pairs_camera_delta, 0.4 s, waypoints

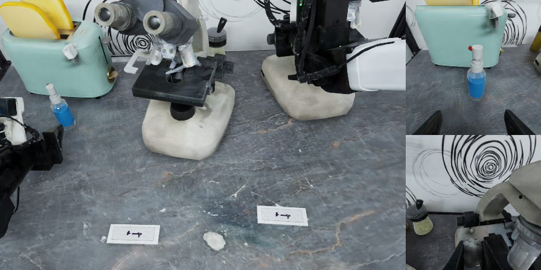R 189 -224 632, 9 -56 82, 98 -8 -16, 23. L -333 -10 653, 4 -58 81, 100 1 -4, 72. Camera 553, -2 -66 -75

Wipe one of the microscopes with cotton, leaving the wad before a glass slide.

R: position x=+5 y=+7 z=+18 rotation rx=-0.1 ry=+2.7 rz=+0.4 grip=-7 | L: position x=+0 y=+0 z=+0 rotation rx=-0.1 ry=+0.0 rz=+0.0 grip=-1
